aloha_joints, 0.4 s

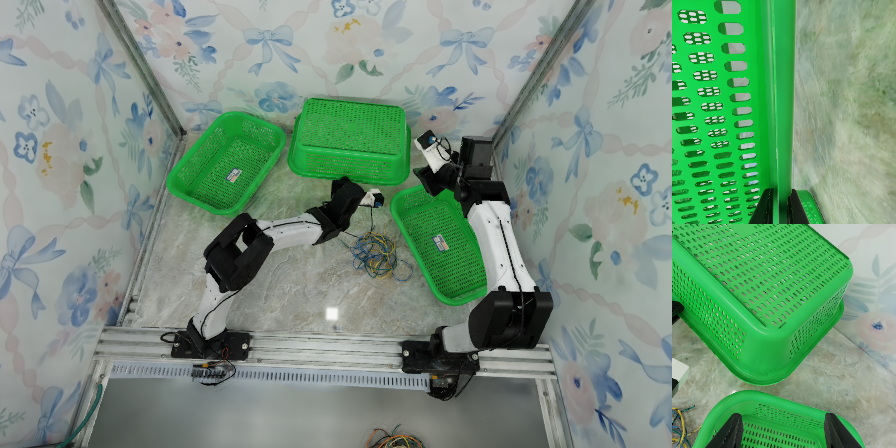R joints 2 85 79 -33 -20 -34, 428 -235 280, 71 36 -60, 59 -76 25, 50. L joints -47 121 80 14 -39 73, 464 -34 143, 93 -7 -36, -36 3 -93, 10. Camera -125 -18 998, 46 1 -89, 4 -100 2
[-0.820, 2.118, 1.399, 0.252, -0.687, 1.274, 0.11, 0.031, 1.486, 1.386, -0.584, -0.343, -0.591, 0.54]

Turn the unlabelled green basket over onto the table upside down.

[-0.816, 2.159, 1.476, 0.249, -0.774, 1.272, 0.00, 0.143, 1.435, 1.311, -0.778, -0.113, -0.453, 0.56]
